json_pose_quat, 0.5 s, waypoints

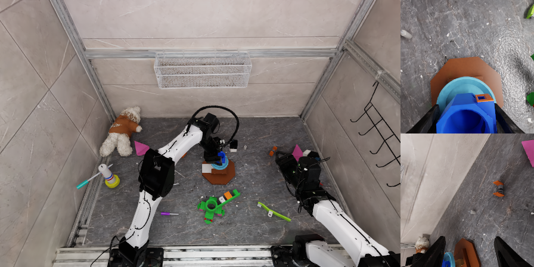R 336 -283 176, 90 6 -42, -33 -52 -78, 60. L 386 -29 112, -6 -49 -87, -99 12 -1, 62. Camera -122 67 897, 64 -1 -77, -1 -100 0
{"right": {"position": [0.336, -0.283, 0.176], "rotation": [0.283, -0.743, 0.398, -0.457], "gripper": 0.060}, "left": {"position": [0.386, -0.029, 0.112], "rotation": [0.190, 0.639, -0.725, 0.172], "gripper": 0.062}}

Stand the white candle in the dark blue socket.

{"right": {"rotation": [0.283, -0.745, 0.397, -0.455], "gripper": 0.061}, "left": {"position": [0.385, -0.029, 0.119], "rotation": [0.190, 0.655, -0.711, 0.172], "gripper": 0.063}}
